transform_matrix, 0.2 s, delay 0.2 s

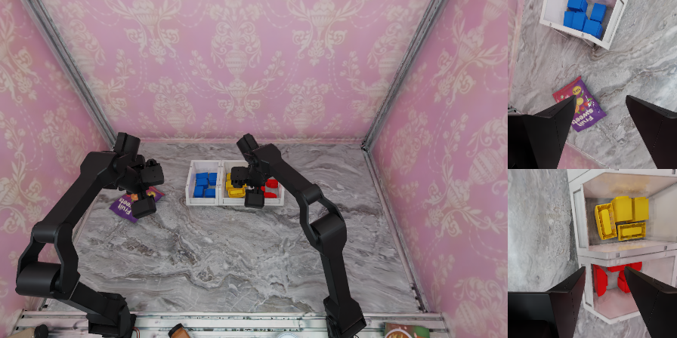R 418 -63 110, 25 13 -96, 97 -7 25, 47. L 348 266 181, 32 -8 -94, -90 -35 -28, 60. Camera -121 -64 880, 63 0 -78, 1 -100 0
right matrix: 0.034 0.967 0.254 0.418 0.990 -0.068 0.126 -0.063 0.139 0.247 -0.959 0.110; gripper: 0.047
left matrix: 0.307 -0.896 0.322 0.348 -0.934 -0.348 -0.078 0.266 0.182 -0.277 -0.944 0.181; gripper: 0.060

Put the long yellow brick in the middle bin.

right matrix: 0.180 0.940 0.291 0.380 0.971 -0.216 0.099 -0.174 0.156 0.265 -0.952 0.147
left matrix: 0.307 -0.896 0.323 0.348 -0.934 -0.348 -0.078 0.266 0.182 -0.277 -0.943 0.181
